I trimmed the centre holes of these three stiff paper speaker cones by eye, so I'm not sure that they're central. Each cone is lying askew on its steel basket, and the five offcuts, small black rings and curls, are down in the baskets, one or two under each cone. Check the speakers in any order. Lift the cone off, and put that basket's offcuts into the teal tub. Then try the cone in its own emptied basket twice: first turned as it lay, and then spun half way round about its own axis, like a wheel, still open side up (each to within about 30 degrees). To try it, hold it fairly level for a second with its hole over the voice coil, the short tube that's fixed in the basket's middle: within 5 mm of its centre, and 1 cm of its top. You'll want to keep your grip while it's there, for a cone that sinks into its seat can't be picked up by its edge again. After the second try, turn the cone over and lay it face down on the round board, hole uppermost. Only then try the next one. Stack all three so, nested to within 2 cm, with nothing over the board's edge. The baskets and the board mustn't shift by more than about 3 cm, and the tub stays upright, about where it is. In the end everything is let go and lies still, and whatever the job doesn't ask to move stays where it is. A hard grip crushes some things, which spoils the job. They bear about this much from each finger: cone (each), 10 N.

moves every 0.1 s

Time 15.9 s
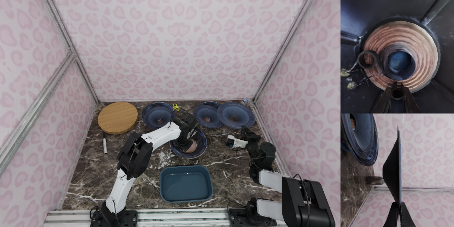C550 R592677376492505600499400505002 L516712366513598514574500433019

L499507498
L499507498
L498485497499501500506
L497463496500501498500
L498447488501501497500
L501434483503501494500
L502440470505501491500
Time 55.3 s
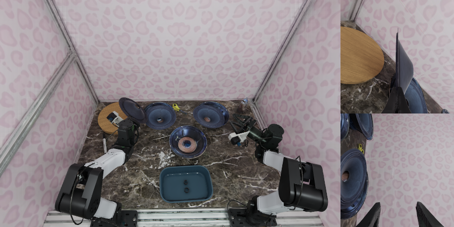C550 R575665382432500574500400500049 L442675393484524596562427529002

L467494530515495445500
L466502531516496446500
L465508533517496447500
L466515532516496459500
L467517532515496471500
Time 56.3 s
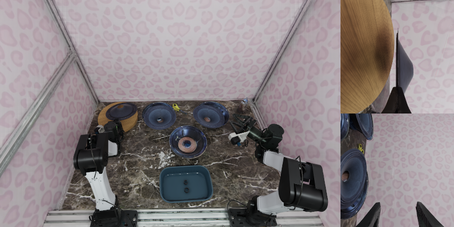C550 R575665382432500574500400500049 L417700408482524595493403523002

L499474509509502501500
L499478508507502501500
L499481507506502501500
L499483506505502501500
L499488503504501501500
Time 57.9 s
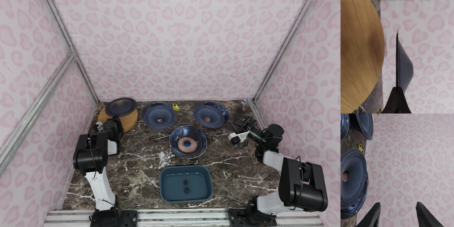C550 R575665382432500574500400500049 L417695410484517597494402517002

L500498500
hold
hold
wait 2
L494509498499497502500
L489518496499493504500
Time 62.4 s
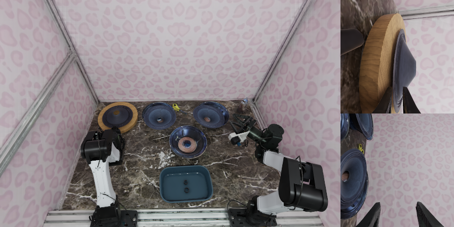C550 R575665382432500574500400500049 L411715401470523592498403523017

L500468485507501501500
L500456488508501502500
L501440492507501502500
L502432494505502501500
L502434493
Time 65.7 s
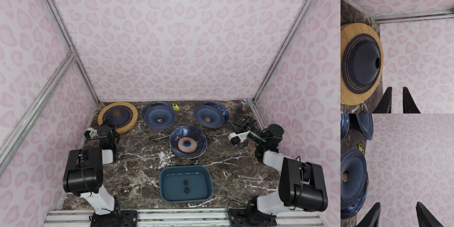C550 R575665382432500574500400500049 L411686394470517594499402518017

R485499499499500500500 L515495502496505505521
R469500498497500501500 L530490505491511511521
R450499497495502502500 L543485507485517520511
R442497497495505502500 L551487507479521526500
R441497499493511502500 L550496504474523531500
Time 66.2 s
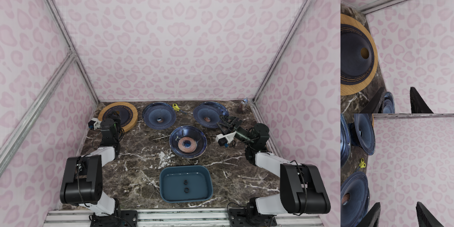C550 R555665379428502570500400504049 L424674398481519596521405523037

R444499503491516502500 L548506502470524534500
R448503506490521502500 L545513500469525536500
R452503509491524501500 L544516498469527537500
R457503513494528500500 L543516496471528537500
R460507516495530499500 L542514495472530537500
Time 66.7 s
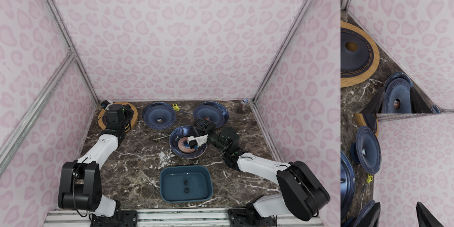C550 R525669376437512577499401515049 L441667401498538592566431530037

R463516516496533498500 L543513495474531537500
R465519515498535497500 L542517496474532537500
R465520515501537497500 L543523495474534537500
R465520514504539498500 L543525494474535536500
R465521512506541499500 L546521494476536535500
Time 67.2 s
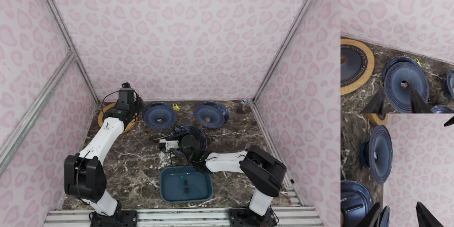C550 R501683377466521592493402520049 L459659404512556582595471506037

R465520509508541499500 L548517494477538534500
R467520508510541500500 L544518492480534529500
R470522508510540499500 L538521490481529524500
R487524511509537499500 L521529487483519517500
R502526512507533499500 L509530488486511511500
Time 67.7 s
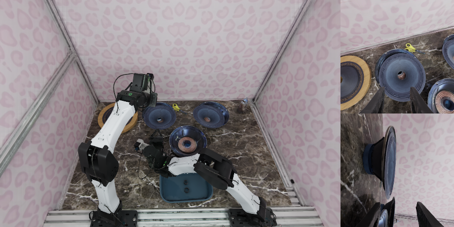C550 R481696380505511599495401512049 L475655405520569569596498474037

R515521513505524499500 L501531489488505507500
R517516513504516500500 L500526493491502504500
R515508510503510501500 L501523496492501503500
R511500508503507503500 L502521498493501502500
R506495506503505504500 L502519499494501501500
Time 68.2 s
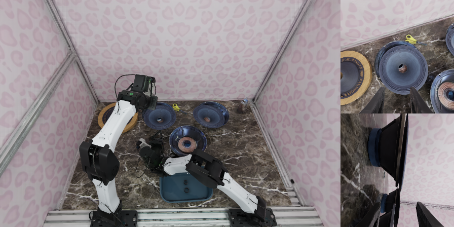C550 R485703383520509598492401510049 L474660403519575563596501471037

R503494505503504504500 L502513500496501501500
R503494504502503504500 L502504499
R503495504502503504500
R502498503502502503500 L501498500
R501499502501502502500
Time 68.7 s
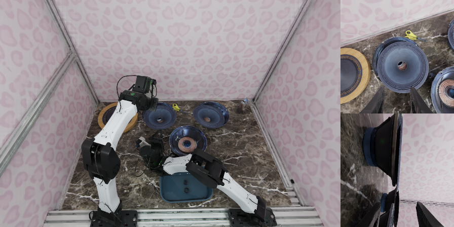C550 R485701383522507597495400509049 L475662403519577561595501470037

R501500502
R502501501
R501502500
R501503500
R500502499
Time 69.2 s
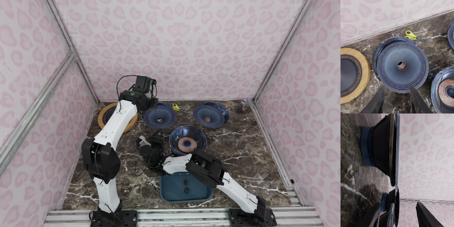C550 R485701384523507597497400508049 L475662403519577561595500470037

hold
hold
hold
hold
hold
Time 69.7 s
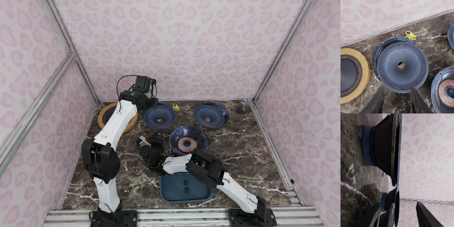C550 R485701384523508597496400509049 L475662403519577561595500470037

hold
R500500506
R499500512501499501500
R499500517
R498499519501499502500
R497498514
R495496511501498502500
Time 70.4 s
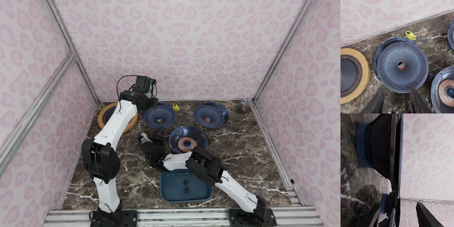C550 R487702389525507597497400508049 L475662403519577561595500470037

R495497509501497501500
R495498510501497501500
R495499510501497500500
R496498511
R497497511
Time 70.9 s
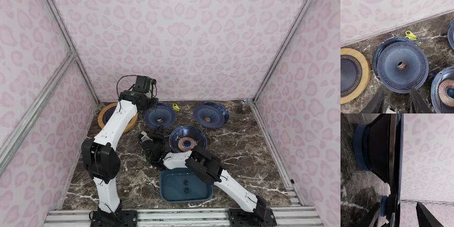C550 R487702392525507597496400508049 L475662403519577561595500470037

R497497508
R495497505500497501500
R494498503500497501500
R494498503500497501500
R494498502
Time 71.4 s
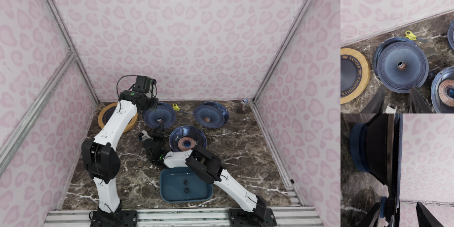C550 R487702393524507597497400508049 L475662403519577561595500470037

R495498502
R496499501
R497499501
hold
hold
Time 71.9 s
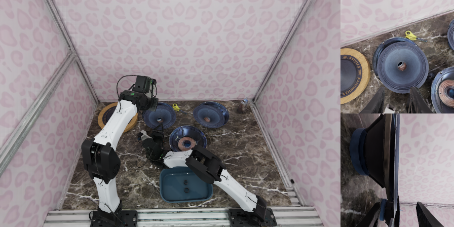C550 R486701394522507597498400508049 L475662403519577561595500470037

hold
hold
hold
R501501500500501500460
R501501500500501500460
R501501500500501500475
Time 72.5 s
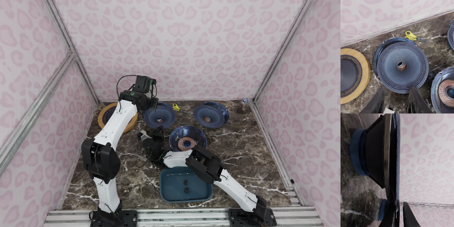C550 R485701394522507597497400508008 L475662403519577561595500470037

R501501499500501500495
hold
hold
hold
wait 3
R500495497
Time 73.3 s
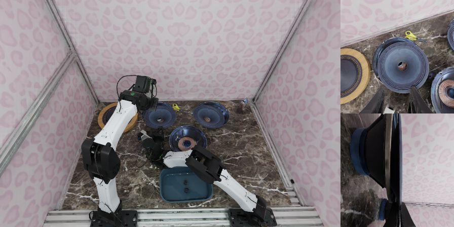C550 R486702394523507597498400508002 L475662403519577561595500470037

R498489493
R499476490
R501463487
R501449484
R502437481
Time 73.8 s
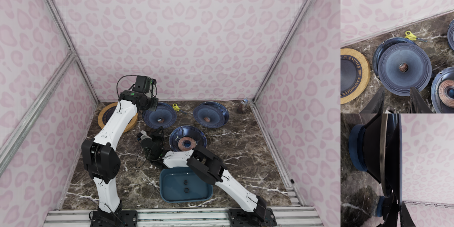C550 R486697391524508597495401509002 L475662403519577561595500470037

R502445485502499503500
R503460490502499503500
R503478494
R503489496
R502488496
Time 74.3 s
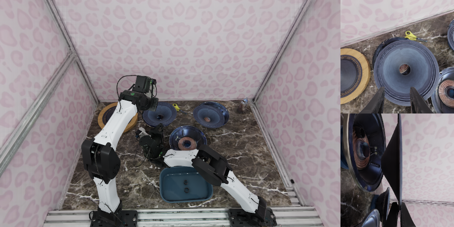C550 R486689389523507597497400508002 L475662403519577561595500470037

R502487496
R501486497
R500485497
R499487498
R499493498
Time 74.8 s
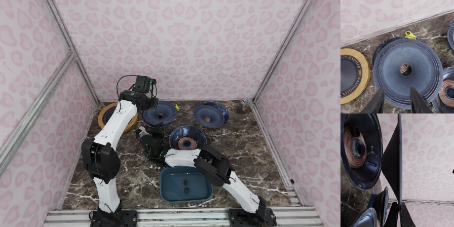C550 R486685388523506597498400507002 L475662403519577561595500470037

hold
R500504500
R500504501
R500503501
R500502501
R500502501
R500502501
R500502501
R500502501
R499502501
R500502501
R500502501
R499502501
R499502500
R500502501
R517495501
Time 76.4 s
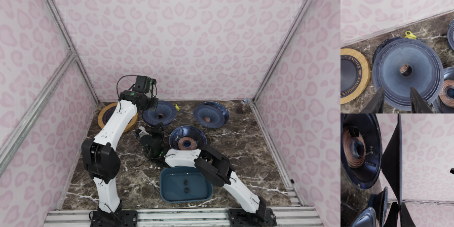C550 R486685388523506597498400507002 L475662403519577561595500470037

R535488502
R549480500
R554463503503500504500
R554457503505500508500
R553463500505499508500
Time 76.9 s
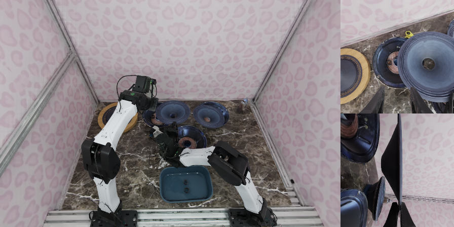C550 R507681387524508597495401509002 L475662403519577561595500470037

R556476498504498506500
R559485499503498504500
R562489499503498503500 L502516507498499500500
R562488500503497504500 L504532514496499501500
R560486499504497504500 L504547520493499502500
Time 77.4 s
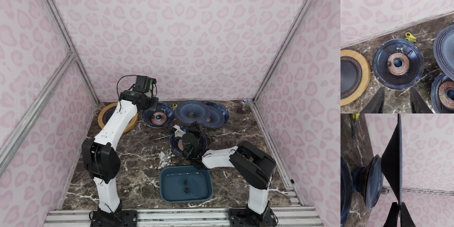C550 R535680386527508596495401510002 L475663404519576562595500470037

R559486500504496505500 L504563524490499503500
R558487499504496504500 L504570525489499503500
R558489499504495504500 L505565524490499503500
R557489499504495503500 L506559524492499502500
R556490500504494503500 L506556525492499502500
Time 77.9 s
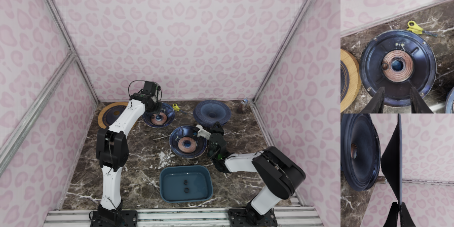C550 R564679385529508595498400509002 L478684413516583553595500470037

R532490500504494502500 L503544516494499502500
R509490501504493502500 L501531508495499501500
R490491501503493502500 L498519501496499501500
R490493500502494501500 L498515501497499501500
R493494500502496501500 L498515500497499501500
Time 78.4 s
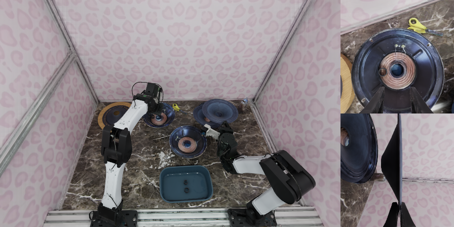C550 R571679386526507596499400508002 L479689416516584552595500470037

R495494499502497501500 L498515500497499501500
R496494499 L498515500497499501500
R498495499 L498514500497499501500
R499497499 L498511499
L498505499
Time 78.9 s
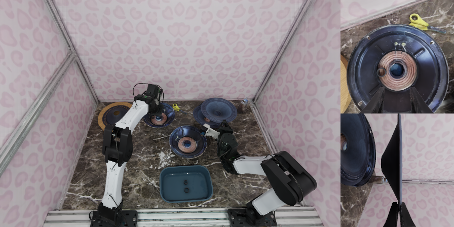C550 R570677386523506597500400506002 L479693416515585550595500470037

L499501499
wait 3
L498504501500489499500
L496507503500479498500
L493511506500470498500
L491514507500465499500
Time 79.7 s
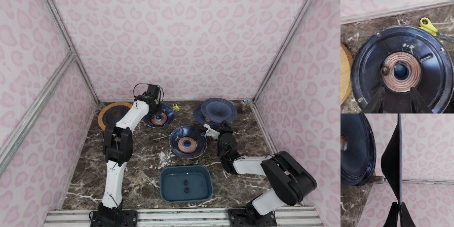C550 R570677386523506597500400506002 L476694417507585552599498489037

L491516508500462499500
L489511509501461499500
L486507507502460500500
L484507505502459500500
L484510502500461501500
